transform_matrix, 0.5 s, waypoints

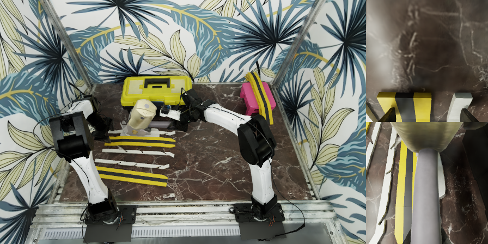R 367 68 109, 5 72 -69, 100 -8 -1, 25. L 368 374 20, -1 -20 -98, 100 -6 0, 67. Camera -140 24 891, 56 -2 -83, -2 -100 1
right matrix: 0.064 0.997 0.049 0.367 0.685 -0.079 0.724 0.068 0.726 -0.012 -0.688 0.109; gripper: 0.025
left matrix: 0.058 0.998 -0.013 0.368 0.977 -0.060 -0.203 0.374 -0.203 -0.001 -0.979 0.020; gripper: 0.067

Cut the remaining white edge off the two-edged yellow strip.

right matrix: 0.006 0.998 0.064 0.376 0.623 -0.054 0.780 0.093 0.782 0.035 -0.622 0.137; gripper: 0.000
left matrix: 0.049 0.995 -0.082 0.353 0.978 -0.064 -0.197 0.375 -0.201 -0.071 -0.977 -0.007; gripper: 0.066
